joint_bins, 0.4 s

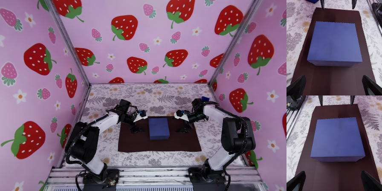R joints 3 97 61 -56 -54 -88, 272 -156 110, -6 80 -60, 100 3 -7, 93. L joints -21 94 55 -26 47 53, 277 60 110, 0 -79 -61, -100 -4 6, 93. Camera -117 60 882, 64 0 -77, -1 -100 0

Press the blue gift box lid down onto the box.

119 132 136 112 128 113 255 136 126 131 115 132 138 255
